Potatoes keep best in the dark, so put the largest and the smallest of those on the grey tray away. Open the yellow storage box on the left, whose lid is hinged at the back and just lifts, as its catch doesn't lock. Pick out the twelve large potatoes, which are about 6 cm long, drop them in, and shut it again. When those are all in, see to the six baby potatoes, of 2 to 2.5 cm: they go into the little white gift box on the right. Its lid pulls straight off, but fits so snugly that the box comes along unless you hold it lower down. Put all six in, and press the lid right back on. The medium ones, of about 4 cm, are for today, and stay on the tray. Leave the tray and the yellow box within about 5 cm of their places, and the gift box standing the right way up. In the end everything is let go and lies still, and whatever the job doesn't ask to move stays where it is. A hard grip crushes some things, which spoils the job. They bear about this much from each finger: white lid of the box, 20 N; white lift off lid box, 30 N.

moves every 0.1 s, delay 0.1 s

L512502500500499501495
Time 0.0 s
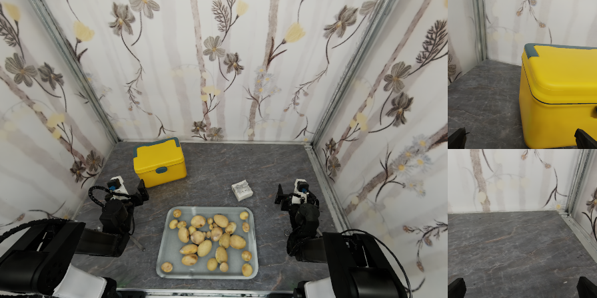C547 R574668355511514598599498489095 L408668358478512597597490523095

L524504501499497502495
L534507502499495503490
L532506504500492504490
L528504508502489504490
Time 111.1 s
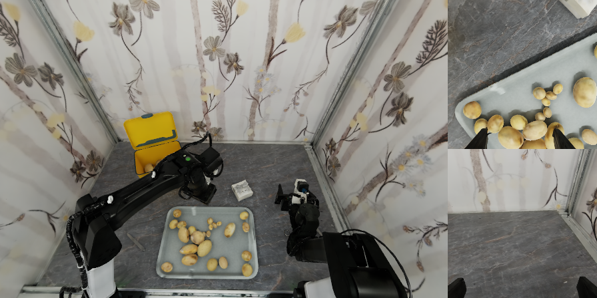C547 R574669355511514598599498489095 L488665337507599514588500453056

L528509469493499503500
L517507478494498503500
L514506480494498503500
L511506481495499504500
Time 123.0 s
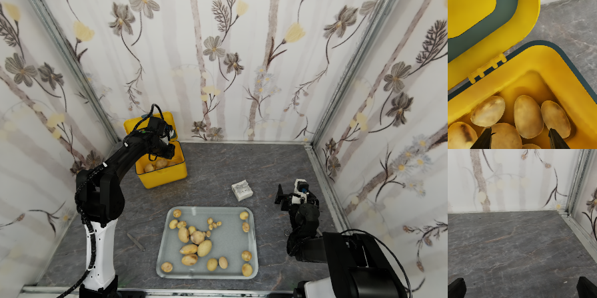C547 R574669355511514598599498489094 L438673403507587549597505477049

L501504499
L501504500
L501504499
L501504499
L501504500
L500504500
L500504500
L500504500
L500504500
L500504500
L500503500
L500503500
L499503500
L499503500
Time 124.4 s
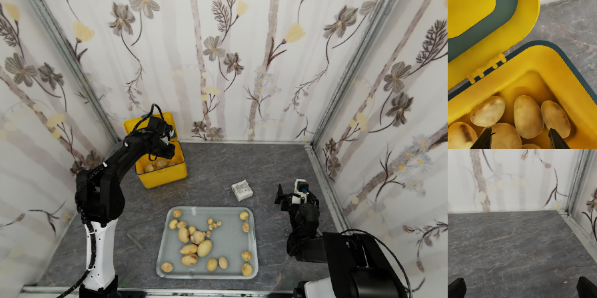C547 R574669355511514598599498489094 L438673403507587548597505477049

L500502500
hold
hold
hold
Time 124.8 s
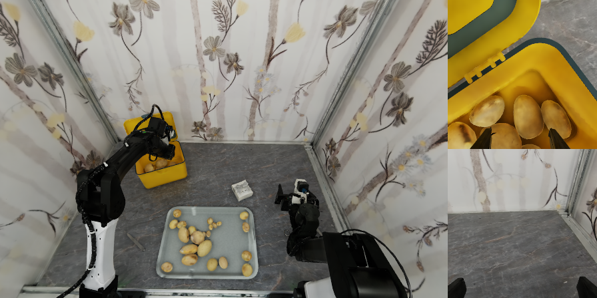C547 R574669355511514598599498489094 L438674403507588548597505477049

hold
L501486495498500500500
L503473490496500500500
L507466478495499500523
L510470466493499501523
L514484452490499501512
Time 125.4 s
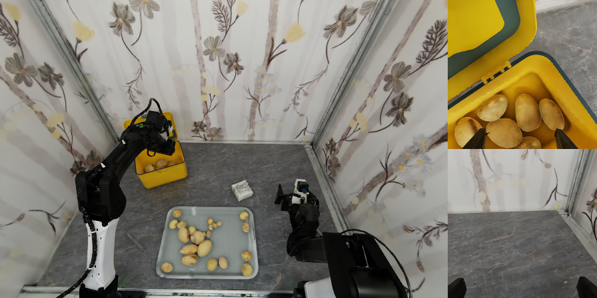C547 R574669355511514598599498489094 L439667401507589545597504478071

L515482446491498501500
L513481445494497501500
L510483448496497501500
L509487450496497501500
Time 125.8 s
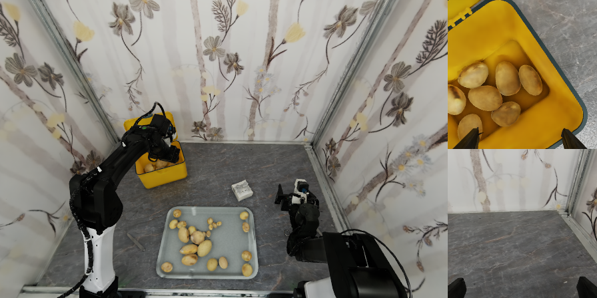C547 R574669355511514598599498489094 L445665387507593537597502477072

L509491452496496501500
L510493452496496501500
L510493451495496502500
L510493451495496502500
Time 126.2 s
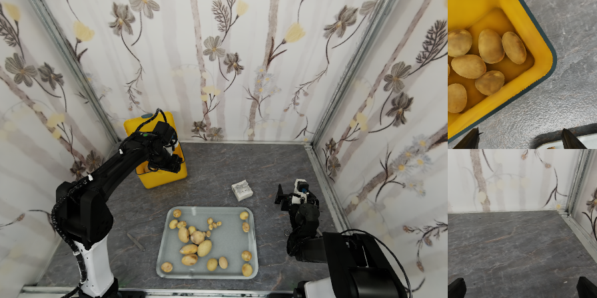C547 R574669355511514598599498489094 L449664373506595531597502478072

L509494451496496502500
L507496449495496502500
L506497449495496502500
L507497451495496502500
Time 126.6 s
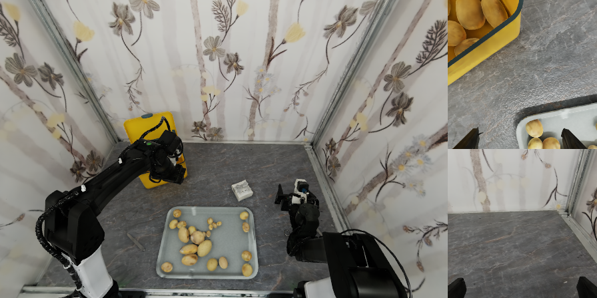C547 R574669355511514598599498489094 L455664357504597525598501479072

L506498450495496502500
L506499450495496502500
L505499449495495502500
L505499449495495502500
